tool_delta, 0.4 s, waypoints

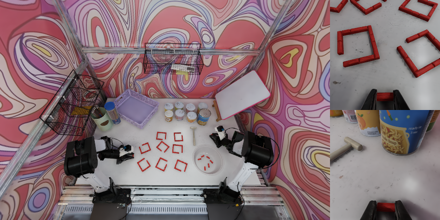R 353 883 475, -51 46 73, 83 2 56, 21. L -211 879 323, 79 60 12, 15 -1 -99, 21. Camera 896, 0 78 63, 100 -1 0

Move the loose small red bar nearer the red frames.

R501493500503503498479 L501500502501505500479
